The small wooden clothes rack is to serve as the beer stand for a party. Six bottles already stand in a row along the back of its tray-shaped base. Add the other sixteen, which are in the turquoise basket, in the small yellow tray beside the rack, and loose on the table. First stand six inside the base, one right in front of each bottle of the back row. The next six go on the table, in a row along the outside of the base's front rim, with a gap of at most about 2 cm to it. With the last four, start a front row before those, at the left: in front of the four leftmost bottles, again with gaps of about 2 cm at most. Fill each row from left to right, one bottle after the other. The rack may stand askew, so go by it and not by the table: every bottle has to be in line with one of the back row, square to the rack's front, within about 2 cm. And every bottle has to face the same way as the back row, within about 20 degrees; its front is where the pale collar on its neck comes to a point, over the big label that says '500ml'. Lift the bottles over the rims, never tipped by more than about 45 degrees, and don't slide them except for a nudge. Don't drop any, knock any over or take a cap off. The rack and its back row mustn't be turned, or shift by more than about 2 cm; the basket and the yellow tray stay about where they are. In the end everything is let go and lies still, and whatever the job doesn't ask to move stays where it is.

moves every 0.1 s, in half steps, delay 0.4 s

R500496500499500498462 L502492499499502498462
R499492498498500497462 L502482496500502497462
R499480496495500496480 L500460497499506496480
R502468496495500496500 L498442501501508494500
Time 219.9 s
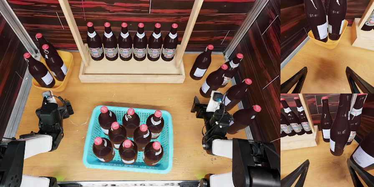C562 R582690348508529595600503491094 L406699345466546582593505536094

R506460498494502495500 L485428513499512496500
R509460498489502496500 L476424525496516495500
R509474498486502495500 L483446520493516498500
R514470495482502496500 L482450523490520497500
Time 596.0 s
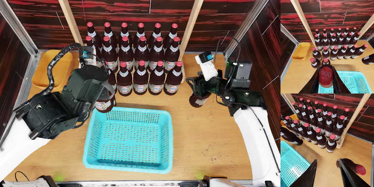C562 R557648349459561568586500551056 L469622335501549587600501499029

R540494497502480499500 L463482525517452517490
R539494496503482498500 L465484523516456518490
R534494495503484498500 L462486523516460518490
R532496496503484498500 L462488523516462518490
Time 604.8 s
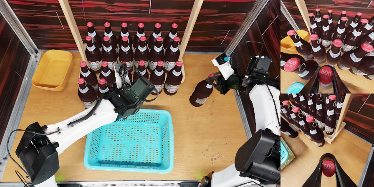C562 R579664359451565558575498566029 L483664355473549583595499531029

R494448495503510498490 L499514496
R491450494500510497490 L499512496
R488454491499510498490 L499512496
R487458490499510498490 L499512496
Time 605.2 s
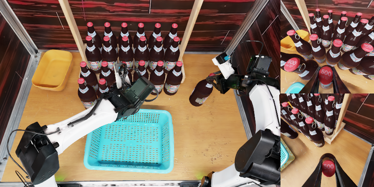C562 R579663360452565559577499564029 L483664355473549583595499531029

R492464489499510498490 L499514496
R497468492500508497490 L500512497
R501472494500506497490 L500514497
R502476496502506496490 L499512496
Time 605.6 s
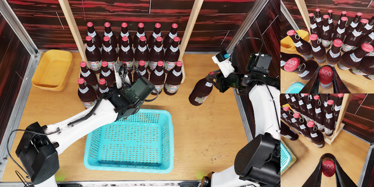C562 R577660359454565560579499562029 L483664355473549583595499531029

R502476496502504496490 L499512496
R503476498502504496490 L500514497
R502476496 L499514496
R502480499 L500512497
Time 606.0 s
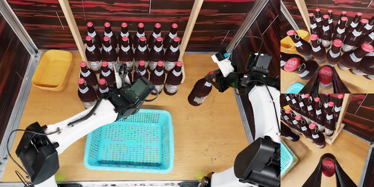C562 R576658358454565560580500560029 L483664355473549583595499531029

R500486500 L499512496
R500494503 L499512496
L499512496
R501504502 L499512496
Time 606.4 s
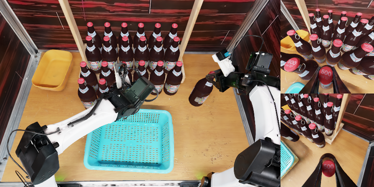C562 R576657358456566560581500559029 L483664355473549583595499531029

R501506502 L499512496
R501504502 L499512496
R502504503 L499514496
R502504503 L499512496
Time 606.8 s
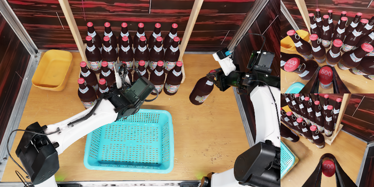C562 R576655358456566562581498559029 L483664355473549583595499531029

R493496500500504500490 L499514496496502501528
R484486499500508500490 L499512496496502501528
R468470497503514498490 L499512496496502501525
R454452494508520497490 L504496495
R441438494512526499490 L507466490
R438438494513532500490 L508450487507502502500
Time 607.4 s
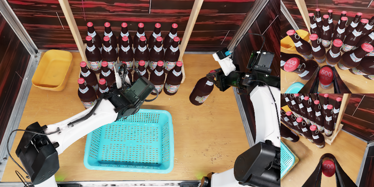C562 R576655358457566561581498559029 L483664355473549583595499531031

R461462501510530500490 L504448489508500501500
R468474507507536500490 L512424479509500498500
R468476511507540500490 L510404470512500499500
R463468515510546497490 L510388460512500499500
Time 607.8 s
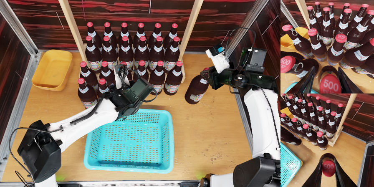C562 R566648356461566565584496554029 L482668355472552581595502532056

R456454515513546498490 L508382454510502500500
R459442518517546500490 L492388452510506500500
R466432525520548500490 L477398452509508498500
R477428529522550499490 L451416454507510500500
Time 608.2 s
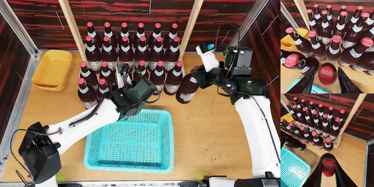C562 R555643353467566568589498545029 L485663352473552581595502530056

R481434534520550497490 L438436456504512502500
R480450537516548498490 L433460460501514504500
R483466537512548496490 L439468468501514502500
R486474535509546496490 L443472477502512499500
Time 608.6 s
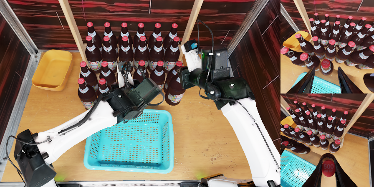C562 R542640350473566570593498537029 L487653347477552583596500527056

R489474533510546493490 L447474482503510498500
R493472530511542494490 L452474486502510496500
R493472530512540493490 L455476486502510496500
R494474529512538493490 L459476488502510496500
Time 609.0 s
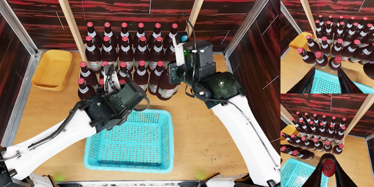C562 R531630350481563575597499526029 L475649339480552583598502522056

R494480529510536493490 L460478487503510498500
R494486529508534491490 L464478489505510496500
R497490527507530492490 L470478490505508496500
R510494527508528491490 L481476494505506496500
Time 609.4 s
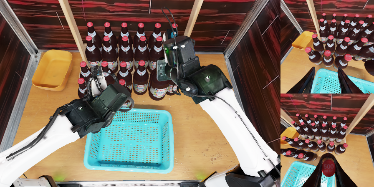C562 R524628350486565575598501518029 L467649337483555582598502519056

R515494527510528490490 L486476495506506498500
R515494527509526488490 L486480495506506498500
R511494529510526487490 L484480495506506498500
R510494530512524489490 L485476496508506497500
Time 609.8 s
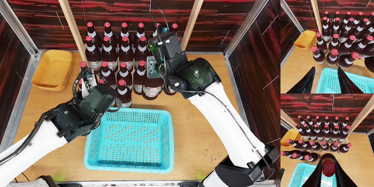C562 R517626350487566574599503514029 L460649335484556581598502517056

R509498528510524490490 L486472498508504497500
R514498529510522490490 L489474498508504497500
R514498529510522487490 L489476498508504497500
R514498529510522487490 L488478497508504497500
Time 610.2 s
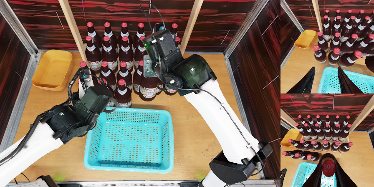C562 R515625349488568572599504512029 L458650334485557581599503516056

R517500530510522487490 L490476497508504497500
R520500530513522488490 L496474498508504497500
R525502531513522488490 L499472498508504497500
R525502531512522486490 L500474500508504497500
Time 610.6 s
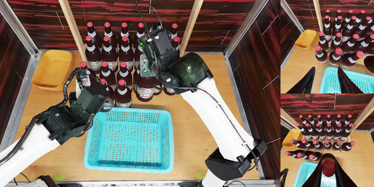C562 R512625349488569571599505512029 L456650334486557581599503516056

R525502531512522486490 L500474500508504497500
R525502531515522487490 L497472500509502498500
R524500529515520487490 L498474501508502497500
R525496527513518488490 L498480501506500498500
